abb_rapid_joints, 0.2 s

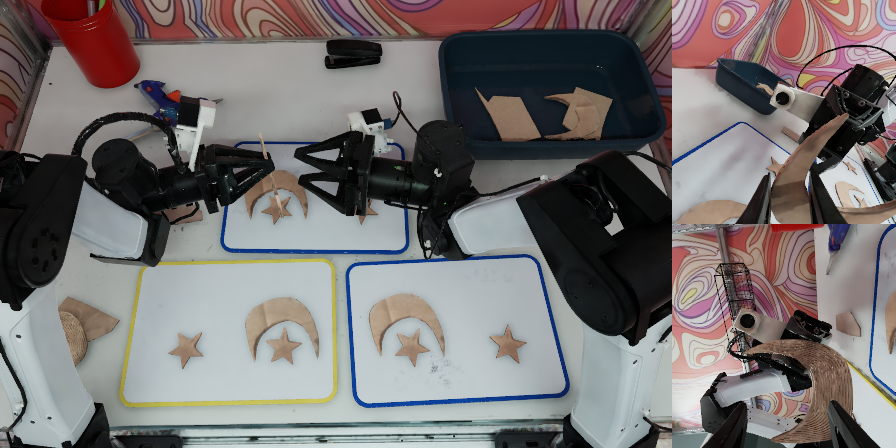R joints 29 119 53 64 -50 94, 360 40 145, 19 98 -3, -9 -1 -100, 58. L joints -7 123 44 83 68 -35, 382 104 124, 27 -96 2, -82 -22 52, 26. Camera -11 -3 718, 45 0 -89, -1 -100 -1
T_ROB_R: MoveAbsJ [28.6,119.1,52.8,63.5,-50.4,93.6], vmax, fine, tool0;
T_ROB_R: g_MoveTo 57.7;
T_ROB_L: MoveAbsJ [-7.2,122.6,43.6,83.0,68.0,-34.9], vmax, fine, tool0;
T_ROB_L: g_MoveTo 26.2;

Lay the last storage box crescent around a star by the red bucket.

T_ROB_R: MoveAbsJ [25.7,113.0,52.7,55.3,-54.3,92.4], vmax, fine, tool0;
T_ROB_R: g_MoveTo 58.8;
T_ROB_L: MoveAbsJ [-5.6,115.3,38.3,73.7,67.7,-24.4], vmax, fine, tool0;
T_ROB_L: g_MoveTo 15.5;
